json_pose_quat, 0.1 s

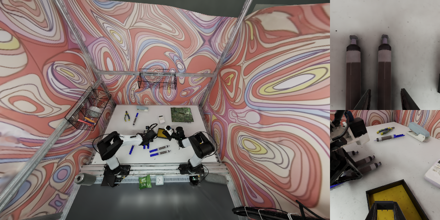R 297 -76 90, 46 83 -32, 87 -49 -2, 24. L 279 78 25, 56 4 -82, 6 -100 0, 39. Camera -135 -55 921, 66 -3 -75, -2 -100 3
{"right": {"position": [0.297, -0.076, 0.090], "rotation": [0.300, -0.705, -0.407, -0.498], "gripper": 0.024}, "left": {"position": [0.279, 0.078, 0.025], "rotation": [0.010, -0.955, -0.030, -0.296], "gripper": 0.039}}

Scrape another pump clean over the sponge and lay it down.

{"right": {"rotation": [0.300, -0.705, -0.406, -0.498], "gripper": 0.000}, "left": {"position": [0.279, 0.079, 0.018], "rotation": [0.016, -0.956, -0.026, -0.293], "gripper": 0.040}}
